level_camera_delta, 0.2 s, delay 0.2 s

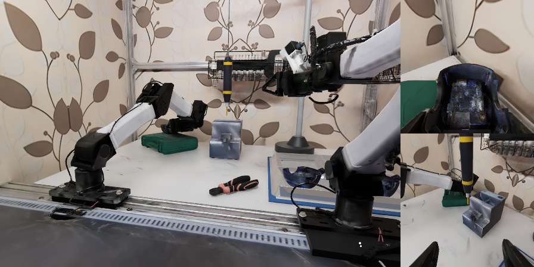R 224 -1 750, -54 14 83, 84 2 54, 67. L -130 193 1219, -65 26 72, 75 3 66, 76. Camera 287, 0 18 98, 100 0 0

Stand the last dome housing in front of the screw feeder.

R500500500500500500499 L501469502501500499486
